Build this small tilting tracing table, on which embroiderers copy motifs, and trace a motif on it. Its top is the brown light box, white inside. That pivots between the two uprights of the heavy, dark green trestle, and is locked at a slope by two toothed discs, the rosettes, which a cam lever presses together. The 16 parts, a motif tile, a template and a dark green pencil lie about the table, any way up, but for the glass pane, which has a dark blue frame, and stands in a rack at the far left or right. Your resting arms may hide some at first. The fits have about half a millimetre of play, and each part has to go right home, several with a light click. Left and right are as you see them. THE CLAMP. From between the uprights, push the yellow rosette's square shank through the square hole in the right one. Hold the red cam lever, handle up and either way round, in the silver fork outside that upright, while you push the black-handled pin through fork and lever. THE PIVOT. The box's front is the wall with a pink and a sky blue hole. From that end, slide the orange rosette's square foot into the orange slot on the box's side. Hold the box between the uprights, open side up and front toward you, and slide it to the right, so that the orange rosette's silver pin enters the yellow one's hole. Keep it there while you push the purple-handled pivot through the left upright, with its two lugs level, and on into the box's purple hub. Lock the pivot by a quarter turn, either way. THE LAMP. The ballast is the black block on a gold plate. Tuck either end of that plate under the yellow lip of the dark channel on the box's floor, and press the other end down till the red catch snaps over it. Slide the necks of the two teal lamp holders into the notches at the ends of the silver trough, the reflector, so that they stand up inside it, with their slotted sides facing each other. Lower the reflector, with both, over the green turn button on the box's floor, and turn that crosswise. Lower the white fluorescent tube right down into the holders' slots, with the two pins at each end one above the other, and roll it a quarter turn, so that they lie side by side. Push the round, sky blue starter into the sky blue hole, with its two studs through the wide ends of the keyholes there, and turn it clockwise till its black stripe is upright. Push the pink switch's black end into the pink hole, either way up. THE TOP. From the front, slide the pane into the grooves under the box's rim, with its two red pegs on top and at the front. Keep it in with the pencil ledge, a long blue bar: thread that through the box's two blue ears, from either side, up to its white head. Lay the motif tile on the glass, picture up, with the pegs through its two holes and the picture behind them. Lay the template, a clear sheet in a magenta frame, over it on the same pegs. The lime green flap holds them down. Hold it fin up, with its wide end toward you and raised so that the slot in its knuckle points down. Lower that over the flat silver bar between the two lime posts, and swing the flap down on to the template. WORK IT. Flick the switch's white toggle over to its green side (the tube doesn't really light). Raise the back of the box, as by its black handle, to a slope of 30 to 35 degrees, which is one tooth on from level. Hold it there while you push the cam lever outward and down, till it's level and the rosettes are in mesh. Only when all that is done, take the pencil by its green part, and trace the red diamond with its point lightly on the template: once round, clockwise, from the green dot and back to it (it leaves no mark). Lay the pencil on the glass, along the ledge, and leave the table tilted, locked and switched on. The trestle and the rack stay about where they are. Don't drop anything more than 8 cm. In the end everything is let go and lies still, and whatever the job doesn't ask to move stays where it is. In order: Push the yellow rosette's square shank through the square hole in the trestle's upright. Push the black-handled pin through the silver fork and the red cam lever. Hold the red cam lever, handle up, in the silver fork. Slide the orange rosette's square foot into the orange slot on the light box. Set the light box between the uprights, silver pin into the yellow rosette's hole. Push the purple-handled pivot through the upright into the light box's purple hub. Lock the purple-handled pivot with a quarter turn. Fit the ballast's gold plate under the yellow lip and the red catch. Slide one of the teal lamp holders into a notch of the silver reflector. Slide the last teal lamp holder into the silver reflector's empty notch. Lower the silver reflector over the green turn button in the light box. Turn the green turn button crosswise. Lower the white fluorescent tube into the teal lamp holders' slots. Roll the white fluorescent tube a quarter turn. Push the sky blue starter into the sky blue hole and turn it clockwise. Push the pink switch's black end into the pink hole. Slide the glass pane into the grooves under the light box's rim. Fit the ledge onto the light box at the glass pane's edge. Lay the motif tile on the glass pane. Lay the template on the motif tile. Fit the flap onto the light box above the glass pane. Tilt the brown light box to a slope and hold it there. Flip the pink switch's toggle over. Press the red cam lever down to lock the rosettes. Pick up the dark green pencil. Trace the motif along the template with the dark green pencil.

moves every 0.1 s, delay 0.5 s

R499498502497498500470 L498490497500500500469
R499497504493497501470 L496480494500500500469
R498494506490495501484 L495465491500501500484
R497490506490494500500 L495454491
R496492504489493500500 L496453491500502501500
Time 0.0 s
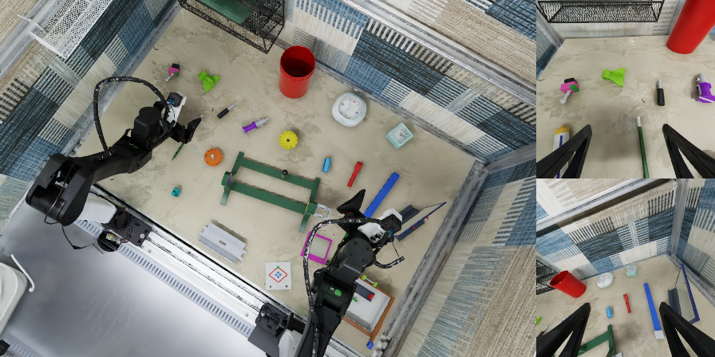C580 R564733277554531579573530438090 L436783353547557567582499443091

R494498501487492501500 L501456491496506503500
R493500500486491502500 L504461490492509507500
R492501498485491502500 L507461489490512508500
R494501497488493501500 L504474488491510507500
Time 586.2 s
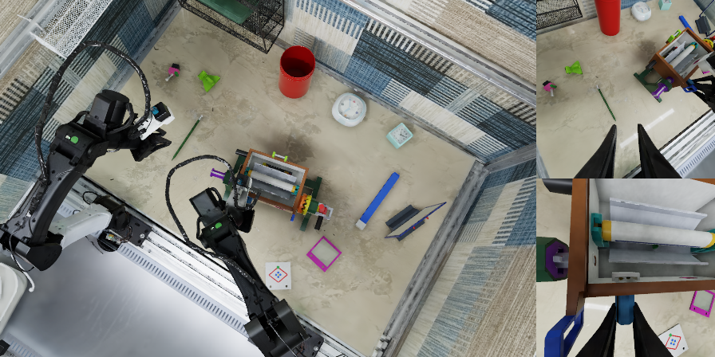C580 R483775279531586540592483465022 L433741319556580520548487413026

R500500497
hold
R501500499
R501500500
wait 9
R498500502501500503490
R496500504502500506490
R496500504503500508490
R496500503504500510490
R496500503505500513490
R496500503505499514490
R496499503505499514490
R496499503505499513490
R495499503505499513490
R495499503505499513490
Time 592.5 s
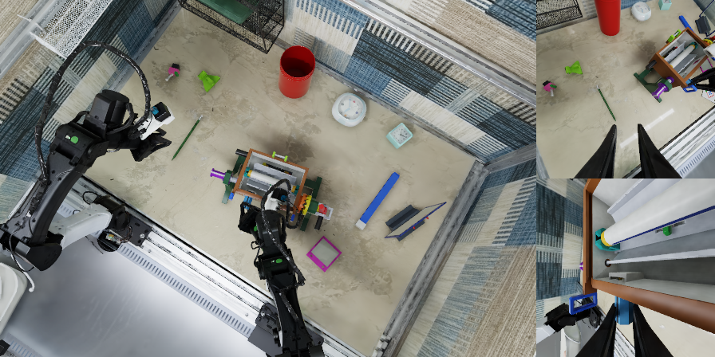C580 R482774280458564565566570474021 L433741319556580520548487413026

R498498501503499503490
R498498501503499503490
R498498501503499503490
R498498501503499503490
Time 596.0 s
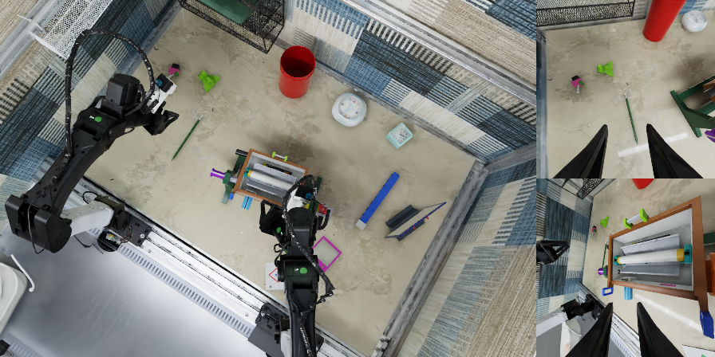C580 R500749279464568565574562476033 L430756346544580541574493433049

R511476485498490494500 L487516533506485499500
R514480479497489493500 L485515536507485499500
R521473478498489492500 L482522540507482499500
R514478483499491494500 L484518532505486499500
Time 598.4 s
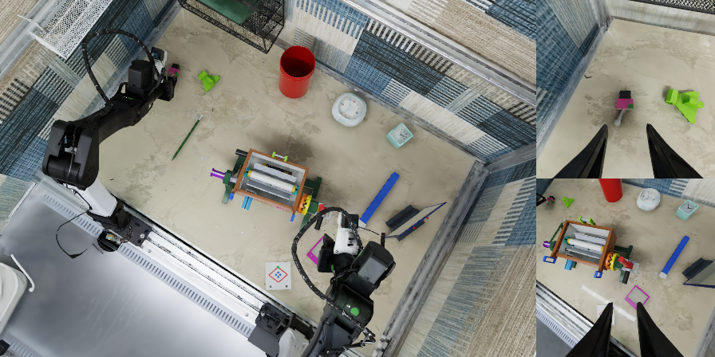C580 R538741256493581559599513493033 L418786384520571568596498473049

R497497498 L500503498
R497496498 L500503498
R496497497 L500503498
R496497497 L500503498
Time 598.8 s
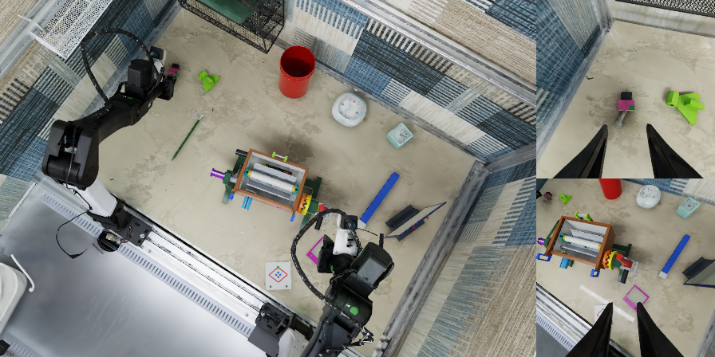C580 R538743255494581559599512494033 L418785384520571568596498474049

R496498497 L500503498
R497499498 L500503498
R498500499 L500502498
R498501500 L500502499
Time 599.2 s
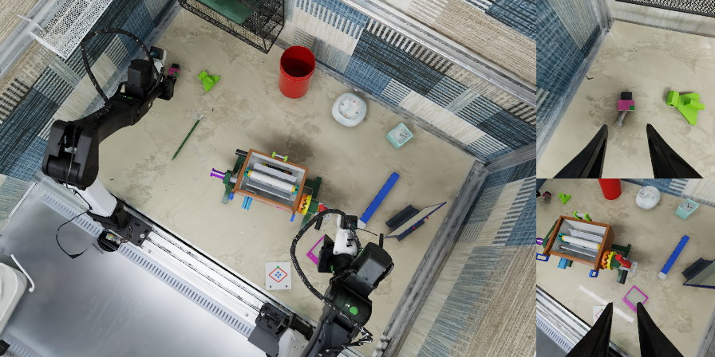C580 R538743256494580559599512494033 L418785384520571568596498474049

R498501500 L500502499
R498501500 L500502499
R498501500
hold
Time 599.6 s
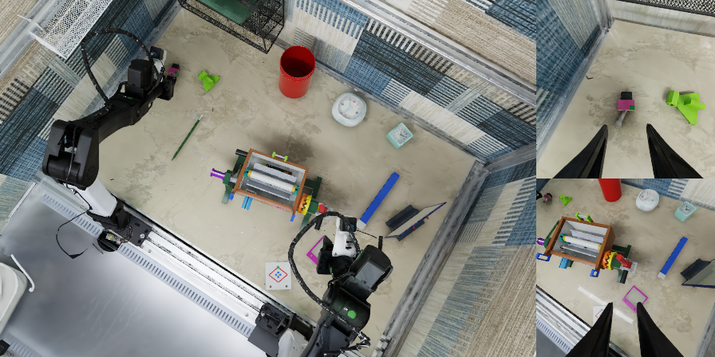C580 R538742255495580560599511494033 L418786384520571568596498474049

hold
hold
hold
hold
hold
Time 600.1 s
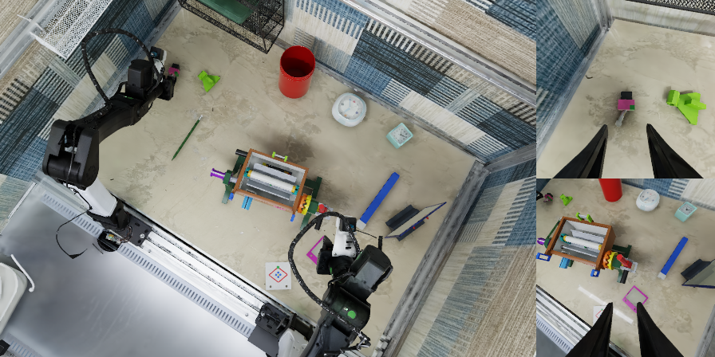C580 R537742255495580560599511494033 L418786384520571567596498474049

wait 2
L502508507
L503515512
L504514515
L505506519503500499500
L506496522506500499500
L506493523507500498500
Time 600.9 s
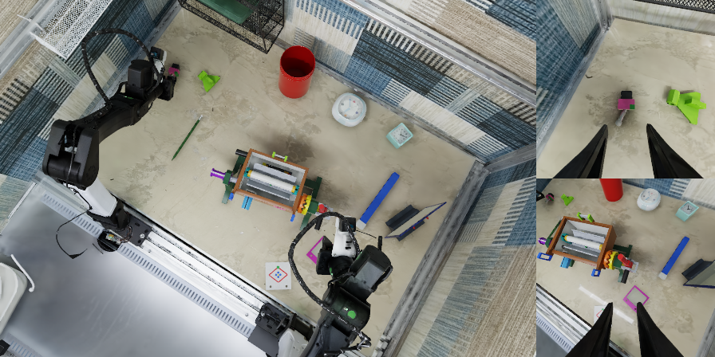C580 R537743255494580560599512495033 L418787383520572567596498474049

L505495520506500498500
L505496517505500499500
L505496516505500499500
L505495516505501499500
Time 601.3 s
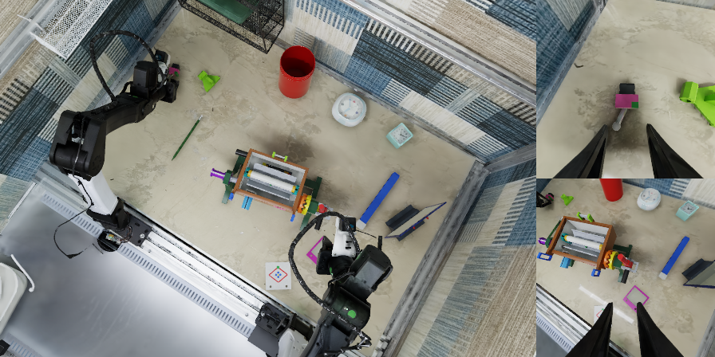C580 R537743255494580560599512495033 L419795385518575563596498474049

L505495516505501499500
L505494514505501499500
L504494511504500499500
L503494508503500499500
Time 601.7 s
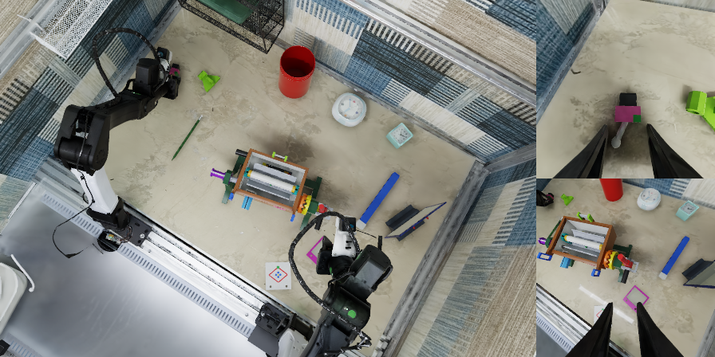C580 R537743255494580560599512495033 L419797388518575564597498474049

L503494507503500499500
L503494507503501499500
L503494507503501499500
L502494506
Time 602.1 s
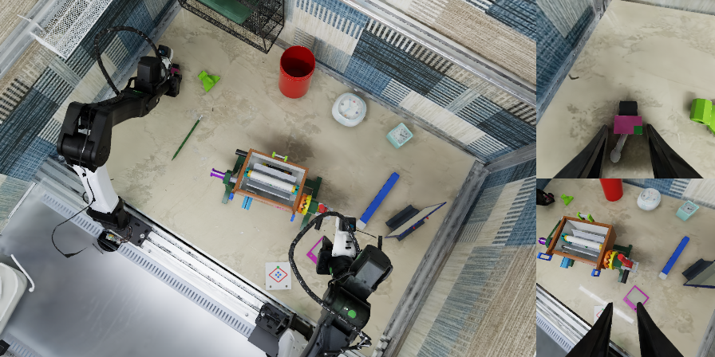C580 R537743255494580560599512495033 L420798391519573565597499474049

L502494505
L501496503
L501497502
hold
hold
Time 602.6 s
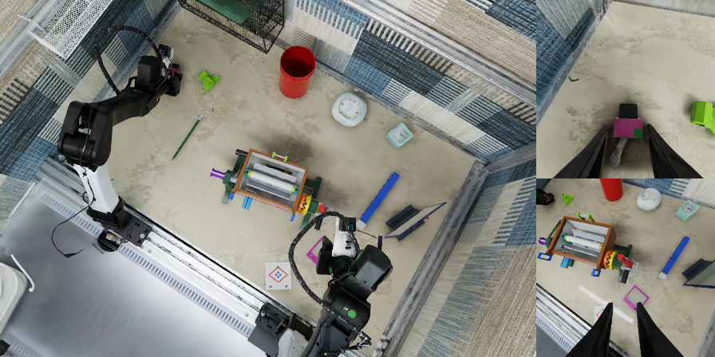C580 R537743255494580560599512495033 L420797392519573566597498474049

L501499500500500500460
L501499500500500500460
L500500500500500500469
L500500500500500500472
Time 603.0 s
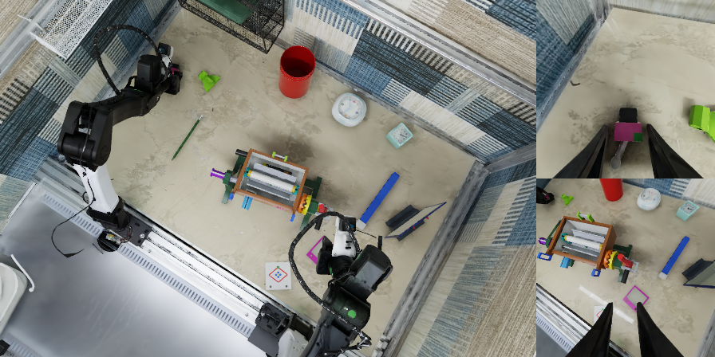C580 R537743255494580560599512495033 L420796392520572567596498474049

L500500500500500500472
L500500500500500500472
hold
hold
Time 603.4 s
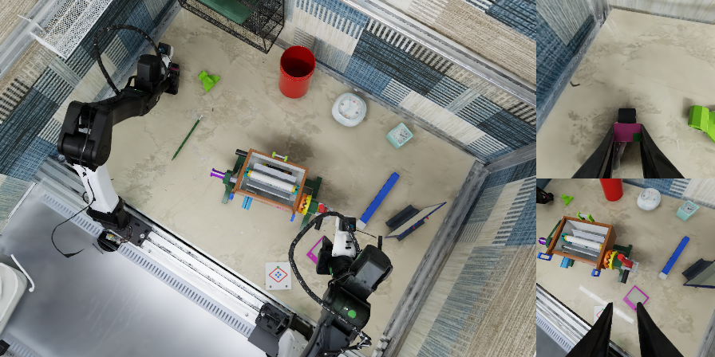C580 R537743255494580560599512495033 L420796393520572567596498473029

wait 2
R502501493501503499500 L500489500
R505503486502505498500 L501477500
R506503482503507497500 L505464500
R506498483504507496500 L509451499500499499490
R506497487504506496500 L512442498
R507498488504506496500 L517444491500498498490
R507500488503506497500 L522452482498497498490
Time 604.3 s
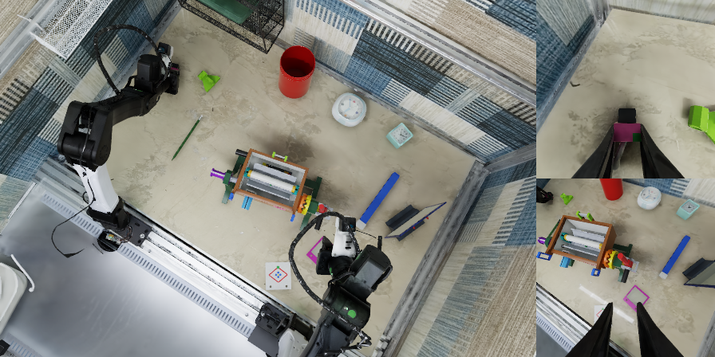C580 R537745253494580559599512493033 L420796393520572566596498473029

R506500488503506497500 L524459476495497498490
R505498492503505497500 L516470480495496499490
R505498492503505497500 L515471479496495499490
R505499492503505496500 L517471474497494498490
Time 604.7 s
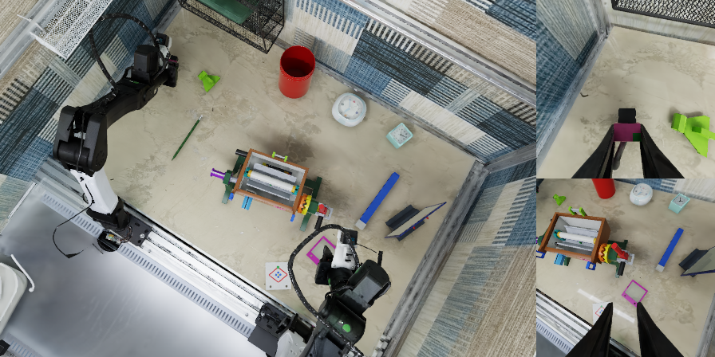C580 R539745248500579561598511486033 L423782395521570568596497473029

R506499490504506496500 L520467471497493498490
R505499492503505497500 L518467476499494498490
R506498492503505497500 L518467476500494497490
R506499492503505497500 L516470472499493497490
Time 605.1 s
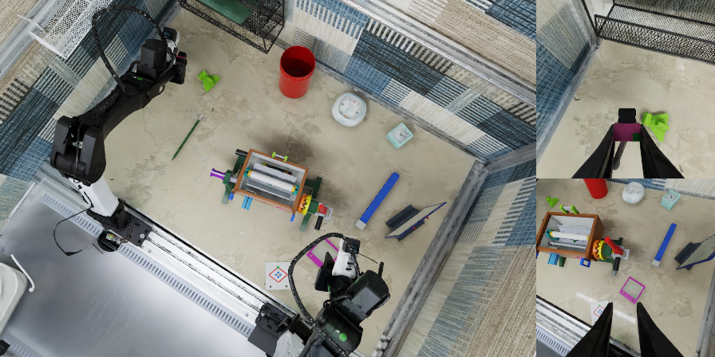C580 R539747244504578562598510481033 L432773390523572565596494472029

R505501489503506497500 L517471468498492497490
R504499492503504496500 L513473474499493498490
R503497496503502497500 L515472472500493497490
R502496500502501497500 L514474469500493497490
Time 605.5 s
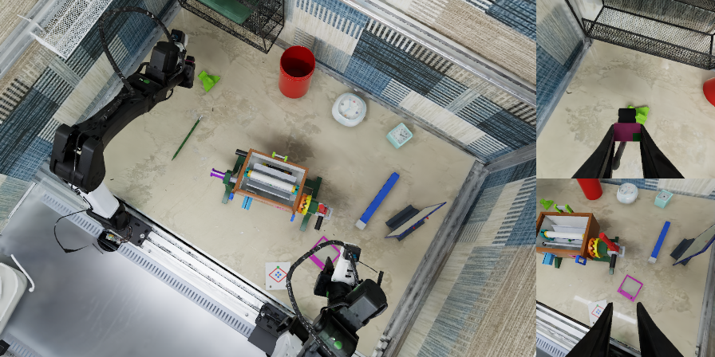C580 R540748241508577563597509477033 L440767384523574563596492474029

R502496501502500498500 L515473465500492497490
R502496502 L510475471501493497490
R502496501 L511474470501493496490
R502496501 L509475468501492496490
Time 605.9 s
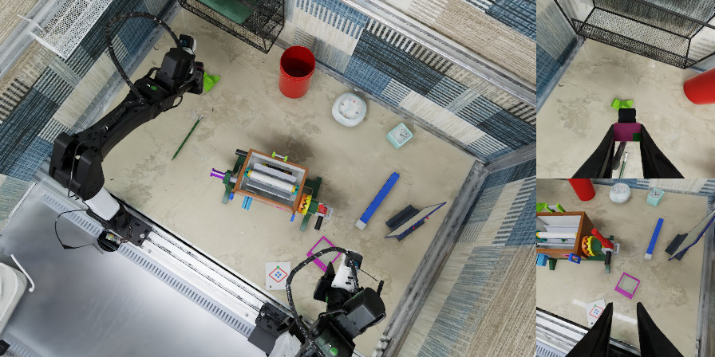C580 R541749238513576563596508472033 L448762376524575562597489476029

R501497501 L511475464501491496490
R501498501 L508476469502492497490
L507476468502492496490
L504477467502491496490
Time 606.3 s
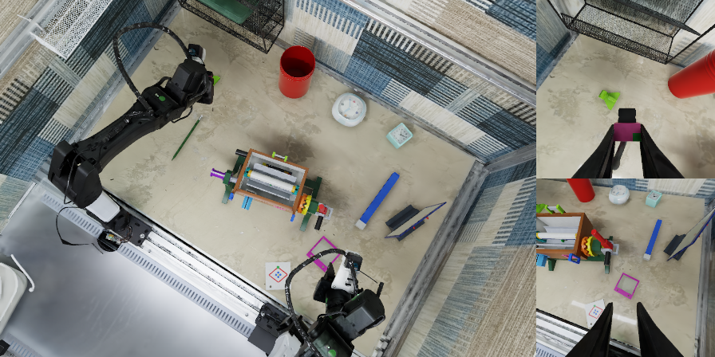C580 R541748238514576564596507471033 L456758365525575561597485478029

L505476463502491495490
L502478470502492496490
L502478469502492496490
L501479467502492496490
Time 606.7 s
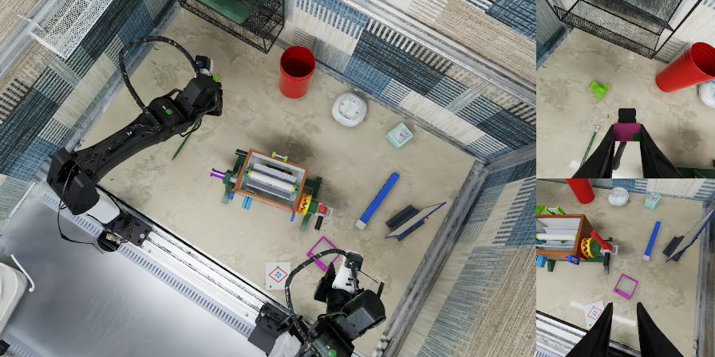C580 R542748238514575564596506471033 L463754355526574561596482481029

L502478462503492495490
L500479468503493496490
L498479469503493496490
L497480468503492496490
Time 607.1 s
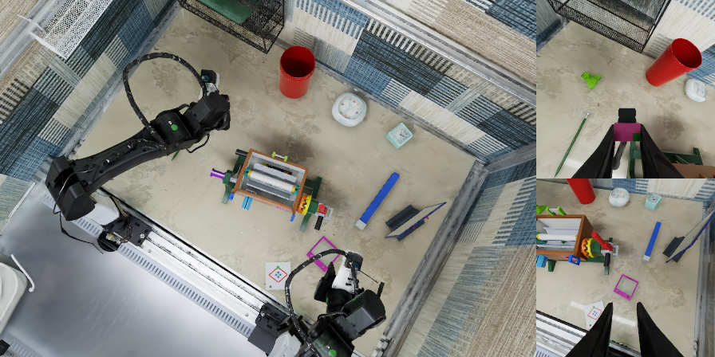C580 R542748238514575565596507472033 L468751345528574562596478484029

L498480463503492496490
L497482469503494496490
L496482470503494496490
L495483470503493497490
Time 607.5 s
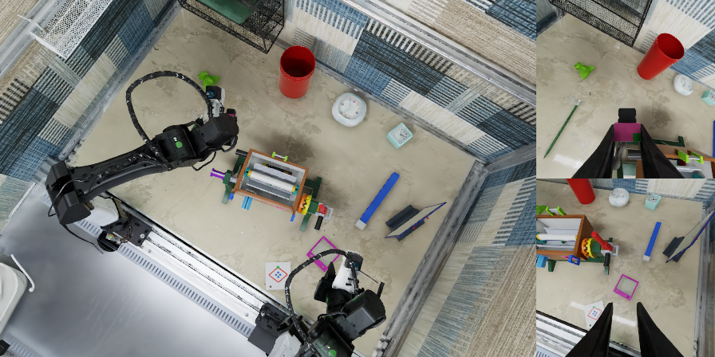C580 R542748238514575565596507472033 L473748334530573562595474485029

L497482464503494497490
L497484470503495498490
L496491472503495500490
L496496471503495501490
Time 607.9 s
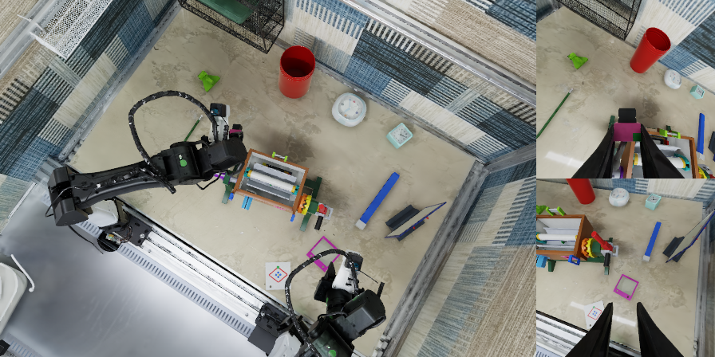C580 R542748238514575565596507472033 L477746323532572562594470486029

L499499466504496502490
L499501472504497503490
L499504474504497504490
L499505474504497505490
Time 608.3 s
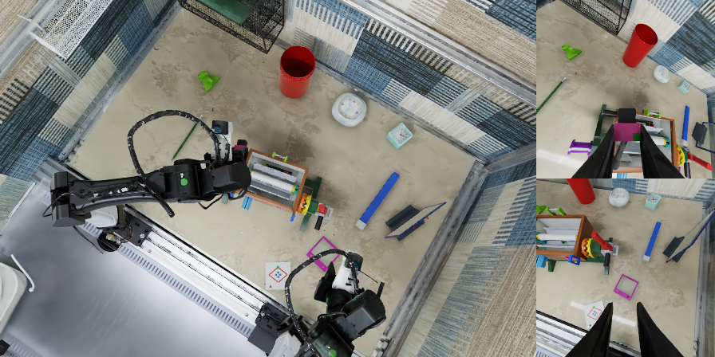C580 R542748238514575565596507472033 L481741311536570562593465486029

L502506469505497506490
L499505474505498506490
L498508475505498507490
L497511476506498508490
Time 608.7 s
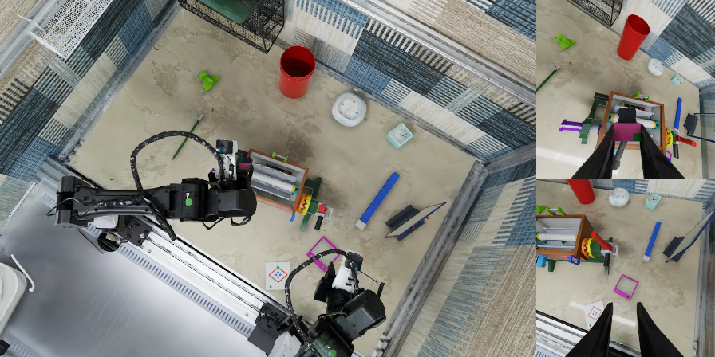C580 R542748238514575565596507472033 L484741299538569561592463485029

L501513473507499508490
L498512478507500508490
L497515479507500509490
L498515479507500510490
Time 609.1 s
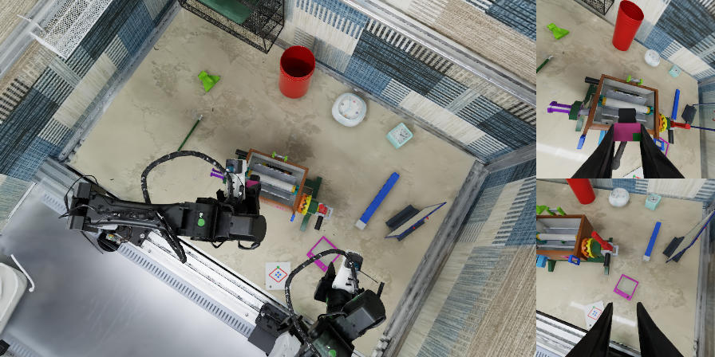C580 R542748238514575565596507472033 L489744286537571560592466483029

L501518476508501511490
L497517482508501510490
L494520481508501511490
L494520482509501511490
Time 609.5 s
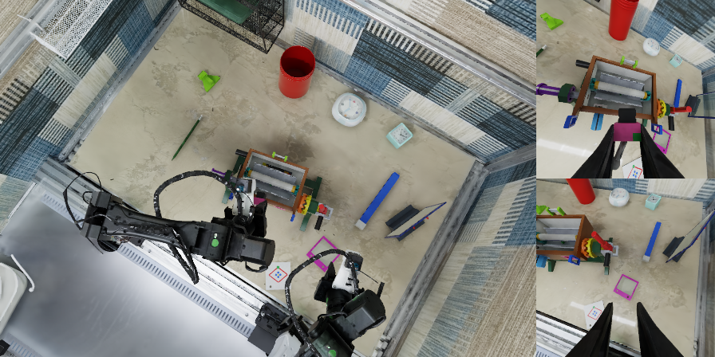C580 R542748238514575565596507472033 L493748277536572559593469480029

L497523477509502511490
L494520483510502511490
L495524491511503512490
L498526499511503512490
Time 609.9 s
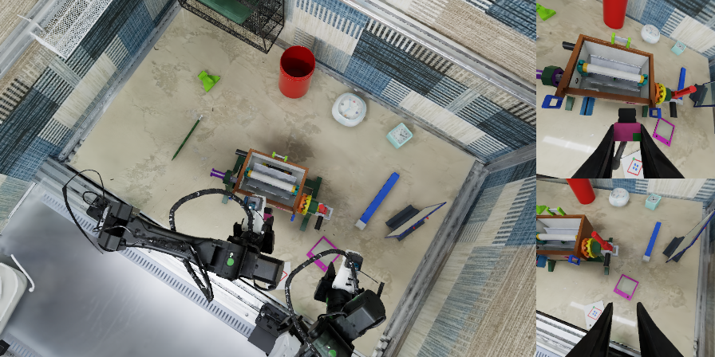C580 R542748238514575565596507472033 L497755267533574559594476477029

L501528502512504512490
L499522504511504511490
L499511513510503508490
L500499521509502505490
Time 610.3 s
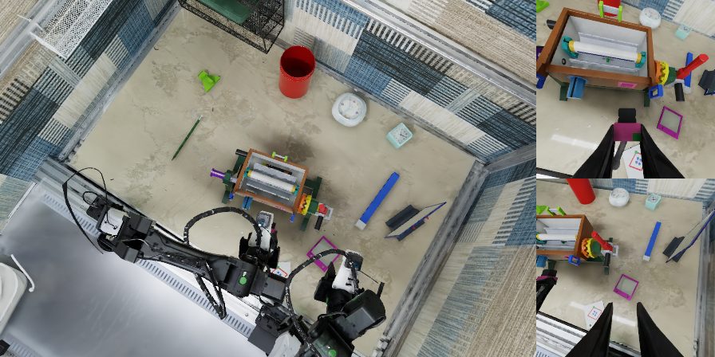C580 R542748238514575565596507472033 L500764258530575559595484473029

L500495525509501503490
L499495527509501504490
L497496524509501504490
L494496520508501505490
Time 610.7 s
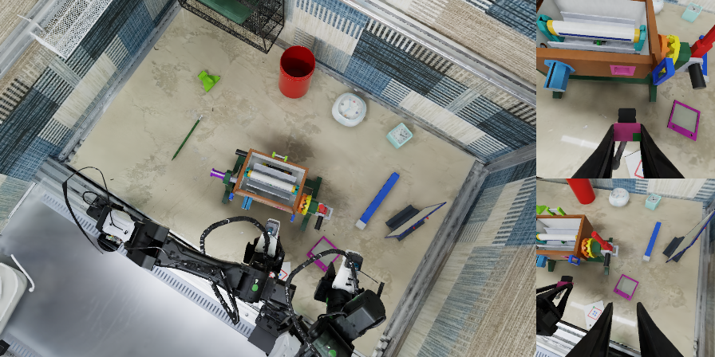C580 R542748238514575565596507472033 L502773257526575561595492470029

L493496518508501505490
L492496518508501504490
L492496519508501504490
L491495518508500504490
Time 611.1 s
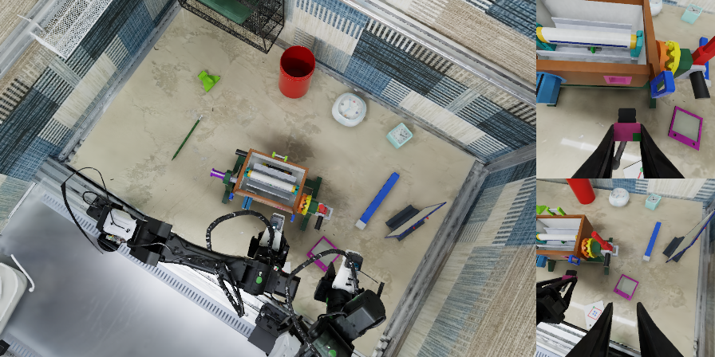C580 R542748238514575565596507472033 L505773262526574562595492469029

L492491515507500503490
L491489512507500503490
L490489510507500503490
L490489509507500503490
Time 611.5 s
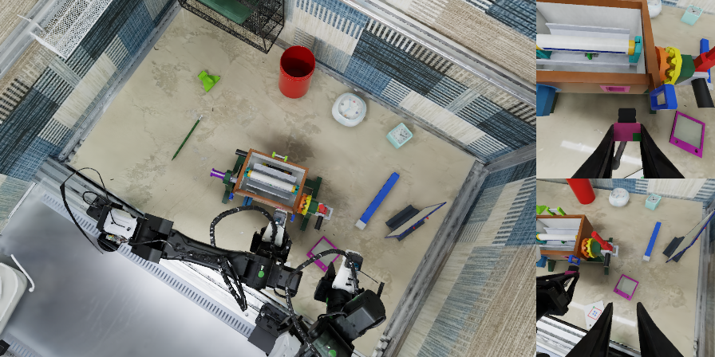C580 R542748238514575565596507472033 L506774264526574562595493468029

L490489509507500503490
L490489510507500503490
L490490508506500503490
L491492507505500502490
